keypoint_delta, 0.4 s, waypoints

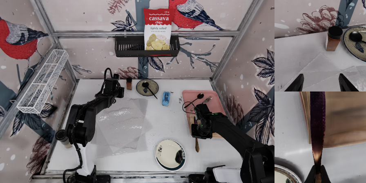R 342 815 347, 4 99 12, 98 -2 -18, 11. L -131 760 656, 16 58 80, 98 0 -19, 62. Camera 887, 0 77 64, 100 0 0

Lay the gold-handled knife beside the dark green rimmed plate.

R468512478496499490474500509 L500500500504500499496500501
